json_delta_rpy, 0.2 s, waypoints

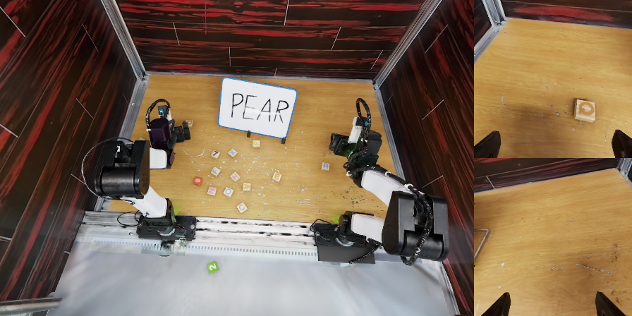R 339 -319 113, 86 0 -51, -8 -99 -13, 75. L 381 338 87, 88 12 -46, 15 -99 3, 94. Camera -173 49 889, 46 3 -89, 5 -100 0

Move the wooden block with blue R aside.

{"right": {"position": {"x": -39.7, "y": 17.4, "z": -27.0}, "rotation": {"roll": 0.8, "pitch": 20.0, "yaw": -2.9}, "grip": 0.59}}
